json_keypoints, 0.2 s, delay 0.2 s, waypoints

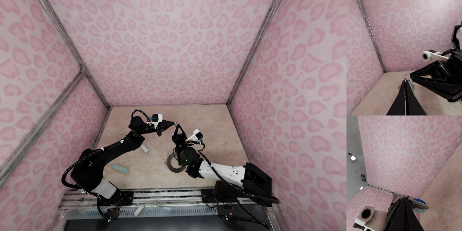R 286 -76 318, 98 9 16, 18 -26 -95, 2. L 308 -42 321, 11 -99 12, -98 -13 -17, 2. Camera -101 -45 888, 63 0 -77, -2 -100 -1
{"right": {"points": [168.0, -86.0, 298.1, 284.0, -72.8, 327.9, 287.9, -78.4, 307.3]}, "left": {"points": [294.1, 76.7, 306.8, 297.0, -43.1, 319.5, 318.1, -40.2, 323.3]}}

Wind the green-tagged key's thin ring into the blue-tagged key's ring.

{"right": {"points": [168.0, -87.5, 295.3, 284.0, -71.7, 323.6, 287.6, -77.2, 304.7]}, "left": {"points": [294.5, 76.7, 306.5, 297.8, -42.9, 319.7, 317.3, -40.4, 323.2]}}
